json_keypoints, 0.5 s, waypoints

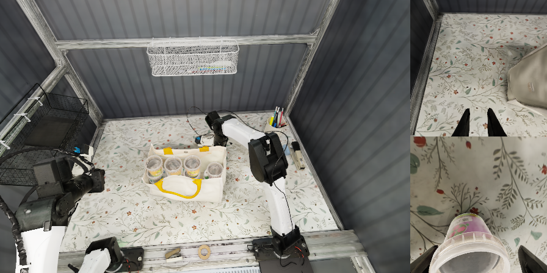R 437 -119 55, 19 2 -98, 95 -26 18, 85. L 225 322 261, 75 0 -66, 0 -100 0, 21. Camera -115 -22 825, 64 -4 -76, -7 -100 -1
{"right": {"points": [415.1, -120.7, 173.0, 387.8, -105.0, 46.0, 487.1, -132.1, 64.4]}, "left": {"points": [134.9, 321.9, 340.5, 225.2, 301.5, 261.5, 225.1, 342.4, 261.4]}}

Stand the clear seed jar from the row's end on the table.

{"right": {"points": [409.4, -120.4, 218.2, 382.3, -102.2, 91.1, 483.0, -129.1, 110.0]}, "left": {"points": [135.0, 321.7, 340.4, 225.2, 301.3, 261.2, 225.0, 342.6, 261.1]}}
